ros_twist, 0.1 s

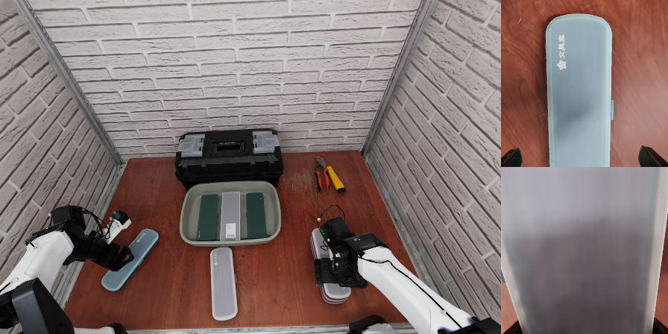R 166 -275 58, 7 -3 -100, -10 -99 2, 77. L 262 382 92, 30 -16 -94, -46 -89 0, 87. Camera -75 -41 822, 68 0 -73, -3 -100 -3

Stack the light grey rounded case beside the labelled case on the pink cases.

right_twist: {linear: {x: 0.003, y: -0.003, z: 0.002}, angular: {x: 0.00, y: 0.00, z: 0.00}}
right_gripper: {position: 0.053}
left_twist: {linear: {x: 0.000, y: 0.000, z: 0.000}, angular: {x: 0.00, y: 0.00, z: 0.00}}
left_gripper: {position: 0.088}
